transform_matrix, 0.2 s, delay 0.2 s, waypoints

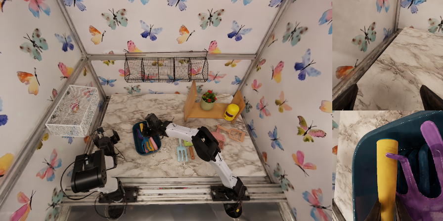R 350 192 64, 23 63 -74, 22 -78 -59, 19. L 325 425 101, 85 43 -30, 45 -89 2, 93. Camera -110 51 902, 62 -1 -79, -1 -100 0
right matrix: 0.946 0.224 0.233 0.350 0.028 -0.775 0.631 0.192 0.322 -0.591 -0.740 0.064; gripper: 0.019
left matrix: 0.260 0.455 0.852 0.325 0.150 -0.890 0.430 0.425 0.954 0.016 -0.300 0.101; gripper: 0.093

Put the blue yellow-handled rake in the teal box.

right matrix: 0.948 0.223 0.225 0.350 0.030 -0.770 0.637 0.192 0.316 -0.598 -0.737 0.067; gripper: 0.000
left matrix: 0.260 0.450 0.855 0.326 0.149 -0.893 0.424 0.425 0.954 0.017 -0.299 0.101
